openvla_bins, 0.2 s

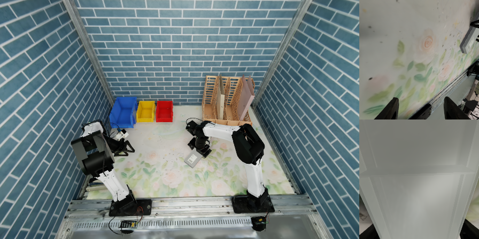R 119 209 933, 0 67 74, 76 49 -44, 87. L -281 186 829, 64 51 58, 77 -44 -46, 53. Camera 848, 1 -67 -75

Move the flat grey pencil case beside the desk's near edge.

128 128 128 128 128 128 219 128 128 128 128 128 128 150
